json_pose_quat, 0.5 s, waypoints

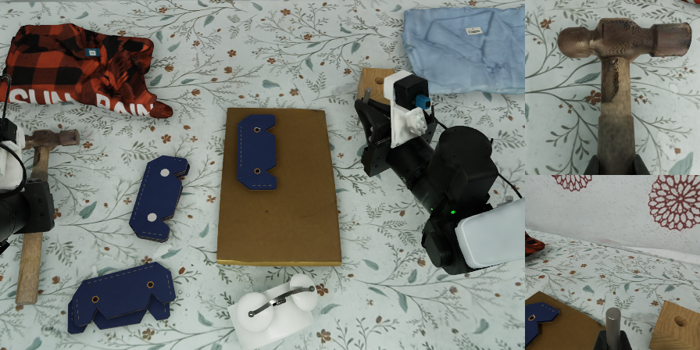R 426 -156 119, 88 47 -12, 47 -88 0, 7. L 321 320 46, 62 5 -78, 8 -100 1, 23. Camera 3 -1 696, 48 -1 -88, 0 -100 1
{"right": {"position": [0.426, -0.156, 0.119], "rotation": [0.161, -0.725, -0.180, -0.644], "gripper": 0.007}, "left": {"position": [0.321, 0.320, 0.046], "rotation": [0.010, -0.943, -0.041, -0.330], "gripper": 0.023}}

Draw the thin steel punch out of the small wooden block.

{"right": {"position": [0.426, -0.156, 0.117], "rotation": [0.161, -0.728, -0.181, -0.641], "gripper": 0.000}, "left": {"position": [0.315, 0.319, 0.032], "rotation": [0.010, -0.952, -0.031, -0.304], "gripper": 0.000}}
